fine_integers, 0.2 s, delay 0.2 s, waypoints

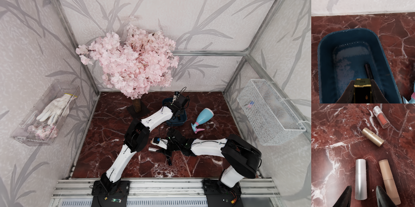R 209 41 53, 17 70 -69, 98 -19 5, 40. L 475 -88 124, 68 -17 -72, -14 -99 9, 22. Camera -107 69 889, 63 -1 -78, -1 -100 1
20860,4063,5321,-19318,-16242,-8719,4000,47467,-8822,12413,27844,-1505,11112,2222

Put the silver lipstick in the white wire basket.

20926,4230,4745,-19309,-16192,-8715,4092,47270,-9042,12451,27779,-1556,11115,37
